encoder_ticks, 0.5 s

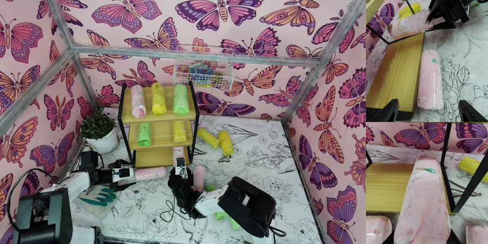R joints 59 116 49 41 46 17, 339 28 76, 93 17 -31, 19 -98 2, 41. L joints 14 80 33 -19 58 92, 279 228 96, 42 -77 -48, -88 -22 -42, 73. Camera -102 2 882, 67 3 -75, 7 -100 3
2724,3363,2609,2512,2570,2243,41,2208,2962,2422,1832,2708,3090,73

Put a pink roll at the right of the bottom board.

2724,3363,2609,2512,2570,2243,24,2210,2994,2424,1816,2740,3128,73
